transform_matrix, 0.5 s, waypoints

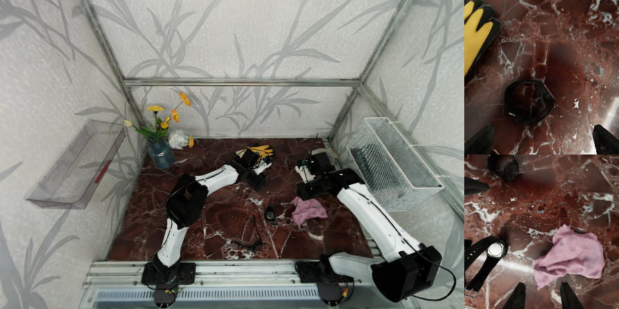R 258 -230 186, 34 9 -93, 27 -96 0, 32. L 391 -70 89, 34 -52 -78, -85 -53 -1, 91. Camera -121 63 880, 64 -1 -77, -1 -100 0
right matrix: 0.900 0.268 0.345 0.258 0.252 -0.963 0.092 -0.230 0.357 0.004 -0.934 0.186; gripper: 0.032
left matrix: 0.409 -0.848 0.339 0.391 -0.666 -0.531 -0.524 -0.070 0.624 -0.011 -0.781 0.089; gripper: 0.091

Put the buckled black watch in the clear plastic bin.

right matrix: 0.900 0.268 0.344 0.258 0.252 -0.963 0.092 -0.230 0.356 0.004 -0.935 0.186
left matrix: 0.621 -0.683 0.384 0.419 -0.580 -0.730 -0.361 -0.079 0.527 0.002 -0.850 0.065; gripper: 0.092
